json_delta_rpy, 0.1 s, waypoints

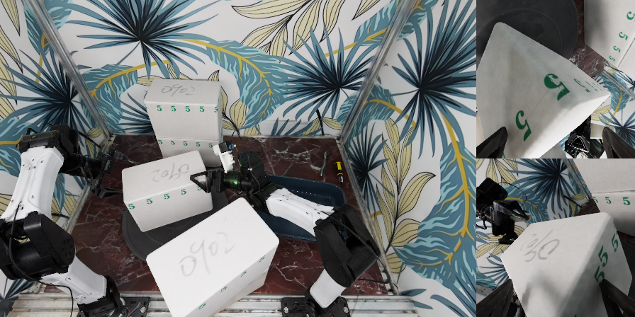R 341 50 240, 32 92 -21, 68 -38 -63, 94. L 323 281 253, 25 -64 -73, 79 -31 53, 94. Camera -109 -55 877, 63 -1 -78, 0 -100 2

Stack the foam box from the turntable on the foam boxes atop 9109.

{"right": {"position": {"x": -18.8, "y": 6.7, "z": 62.4}, "rotation": {"roll": 6.0, "pitch": -3.6, "yaw": 9.7}}, "left": {"position": {"x": 0.2, "y": -42.8, "z": 61.5}, "rotation": {"roll": -11.8, "pitch": -3.8, "yaw": 1.0}}}
